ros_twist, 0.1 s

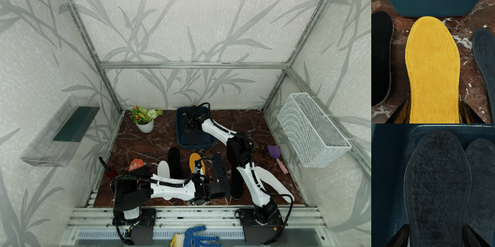R 512 21 71, 51 16 -84, 18 -98 -7, 62. L 169 -6 85, 68 -3 -73, 1 -100 5, 57. Camera -119 57 878, 64 0 -77, 0 -100 0

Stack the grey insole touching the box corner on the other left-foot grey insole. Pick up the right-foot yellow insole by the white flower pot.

right_twist: {linear: {x: 0.000, y: 0.012, z: -0.026}, angular: {x: -0.01, y: 0.02, z: 0.01}}
right_gripper: {position: 0.047}
left_twist: {linear: {x: 0.001, y: -0.008, z: -0.021}, angular: {x: 0.03, y: 0.02, z: -0.01}}
left_gripper: {position: 0.042}
